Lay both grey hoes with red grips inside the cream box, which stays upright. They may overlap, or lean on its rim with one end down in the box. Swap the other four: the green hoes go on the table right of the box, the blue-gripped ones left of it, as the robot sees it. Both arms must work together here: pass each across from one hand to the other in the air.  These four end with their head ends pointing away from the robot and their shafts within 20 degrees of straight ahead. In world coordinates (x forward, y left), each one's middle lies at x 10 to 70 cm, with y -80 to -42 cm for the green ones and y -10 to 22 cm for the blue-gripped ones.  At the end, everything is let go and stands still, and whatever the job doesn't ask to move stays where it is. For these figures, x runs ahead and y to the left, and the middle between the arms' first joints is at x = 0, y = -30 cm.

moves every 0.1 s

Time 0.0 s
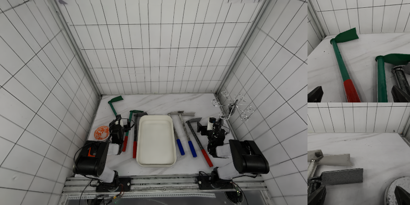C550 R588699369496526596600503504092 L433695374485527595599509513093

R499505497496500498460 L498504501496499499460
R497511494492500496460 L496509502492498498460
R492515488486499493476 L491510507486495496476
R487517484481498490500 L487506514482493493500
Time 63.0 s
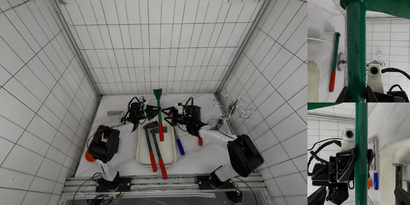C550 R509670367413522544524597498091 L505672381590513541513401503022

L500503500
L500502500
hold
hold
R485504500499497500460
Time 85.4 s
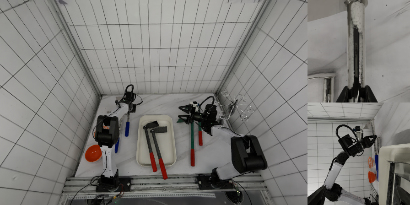C550 R536669370408510539510599497091 L443707407483585551598518503021

L493525497499497505490
L495515496499498504490
L495510495499498503490
L495516488495498503490
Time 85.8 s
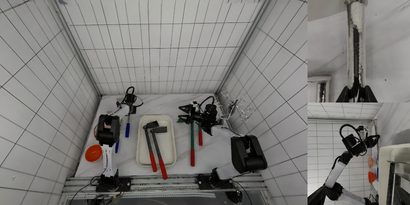C550 R536669370408510539510599497091 L443711407483584551598518503021

L495524482492498503490
L495530477489498502490
L496534473486499502490
L496527477488499502490
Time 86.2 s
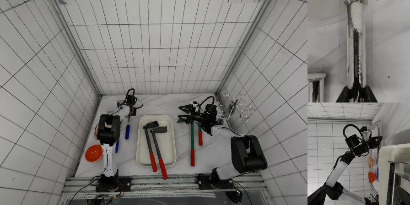C550 R536669370408510539510599497091 L443717405482587546598519501021

L497519480491499501490
L497512484493499501490
L497509486494499501490
L497508486495498501490
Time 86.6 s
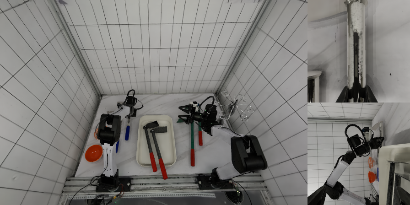C550 R536669370408510539510599497091 L443719403482588544598519501021

L497508487495498501490
L497508488495499501490
L498505491497499501490
L498502494
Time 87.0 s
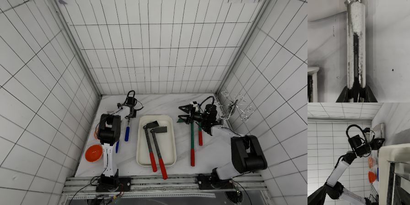C550 R536669370408510539510599497091 L443720402482589541598520500021

L498502494
L498502494
L498502494
L498502494
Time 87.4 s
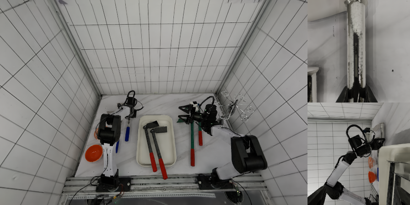C550 R536669370408510539510599497091 L443720402482589542598520501021

L498502494
L498502495
L498501496
L499501497
L499501497
L500501498
L500501498
L500501498
L500501498
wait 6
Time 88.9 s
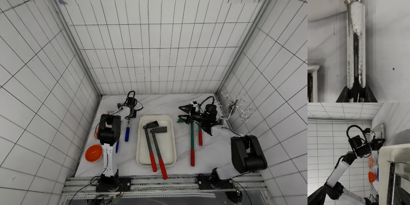C550 R536669370408510539510599497091 L443720401481589541598520501021

L500497499499500500529
L500493499499500500529
L500492500500500500524
L504495505
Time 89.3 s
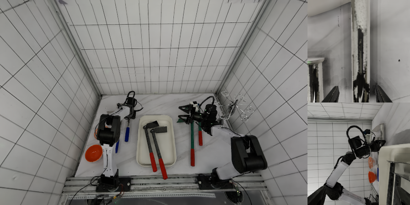C550 R536669370408510539510599497091 L441720398478590537597523501048

L506490507502501498500
L507485506501500498500
L510469504501500498500
L513454506502500498500
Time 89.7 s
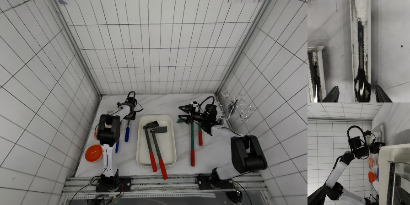C550 R536669370408510539510599497091 L441718394477593529597524499049

L517437511506500497500
L518425513508499497500
L517432520512499496500
L515444525514500496500
